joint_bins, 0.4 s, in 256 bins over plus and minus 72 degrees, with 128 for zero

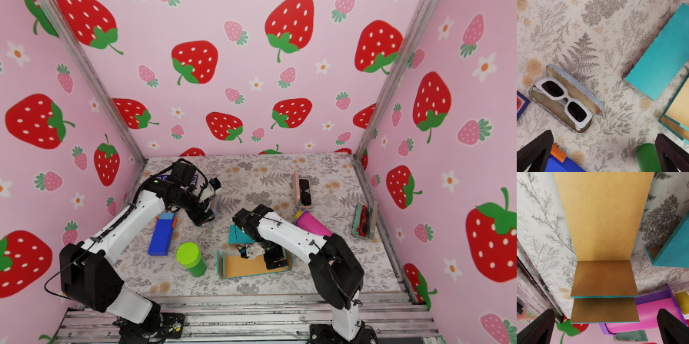R joints 51 111 87 -80 17 -49, 233 -102 100, 8 -36 -93, 98 19 1, 96. L joints -16 91 81 -57 11 33, 346 176 182, 31 -29 -91, -76 -64 -6, 96. Camera -77 -64 900, 64 6 -76, 7 -100 -2

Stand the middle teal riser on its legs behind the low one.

127 128 126 131 128 127 255 128 128 128 128 128 128 255
